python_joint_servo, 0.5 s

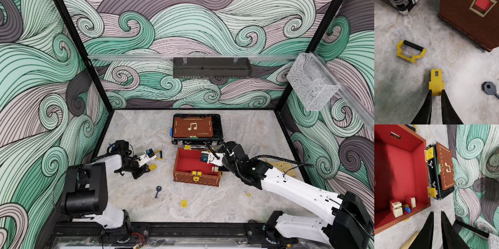R joints 45 70 45 -16 19 -53, 289 -95 180, 75 27 -60, 65 -14 75, 15. L joints 6 89 39 -25 31 60, 284 249 31, 29 -48 -83, -85 -53 1, 17. Camera -139 40 871, 65 1 -76, 0 -100 0
right.servo_j([0.781, 1.214, 0.793, -0.285, 0.336, -0.928])
right.gripper.move(0.015)
left.servo_j([0.108, 1.555, 0.678, -0.430, 0.533, 1.051])
left.gripper.move(0.017)

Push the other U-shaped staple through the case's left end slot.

left.servo_j([0.070, 1.578, 0.880, -0.665, 0.443, 1.131])
left.gripper.move(0.000)
